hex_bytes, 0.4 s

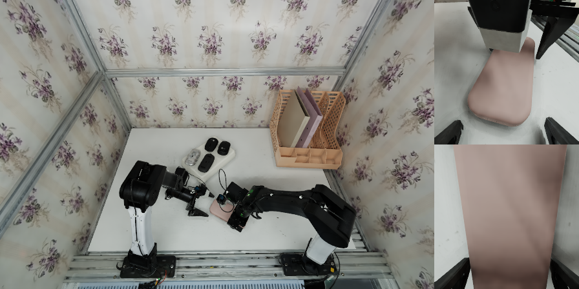R 90 874 314, -16 98 8, 49 0 87, 87. L -37 875 370, 88 41 -23, -24 -3 -97, 89. Camera 895, 0 77 64, 100 0 0

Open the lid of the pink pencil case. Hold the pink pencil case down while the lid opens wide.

7FC8037FD8008008000877FB80389581E80B7FA000
